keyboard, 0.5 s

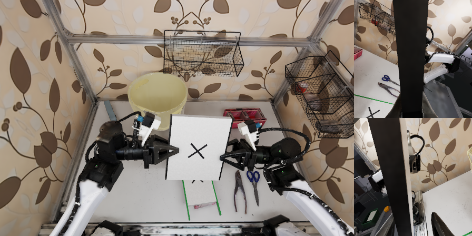R 152 556 293, -100 -8 -1, -5 53 85, 47. L 2 518 286, 100 4 7, 8 -48 -87, 16. Camera 921, 1 79 61, 100 -2 0

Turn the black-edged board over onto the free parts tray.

R> a10 r1 q1 x1 L> x16
